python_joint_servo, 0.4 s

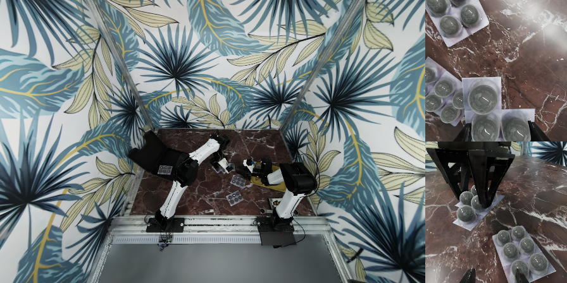R joints 4 106 27 46 -64 -28, 313 -130 68, 30 92 -26, 94 -33 -6, 34. L joints -39 134 122 -81 14 102, 321 -4 82, -21 -15 -97, -63 78 2, 50. Camera -103 63 900, 62 -2 -78, -1 -100 2
right.servo_j([0.073, 1.854, 0.480, 0.799, -1.109, -0.484])
right.gripper.move(0.034)
left.servo_j([-0.673, 2.347, 2.129, -1.406, 0.244, 1.786])
left.gripper.move(0.050)

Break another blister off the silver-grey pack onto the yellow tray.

right.servo_j([0.168, 1.912, 0.539, 0.872, -1.187, -0.460])
left.gripper.move(0.047)
